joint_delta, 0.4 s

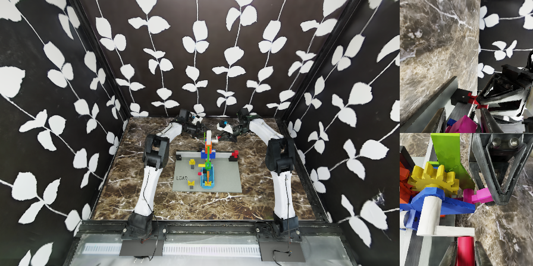R joints 14 134 114 -54 -49 -69, 466 -64 119, 2 78 -63, 100 -1 1, 16. L joints -16 144 117 -26 63 -40, 508 7 114, 3 -94 -35, 0 -35 94, 37. Camera -124 59 883, 63 0 -77, 1 -100 1

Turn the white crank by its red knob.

R499506503488505497499 L501504494509501500501
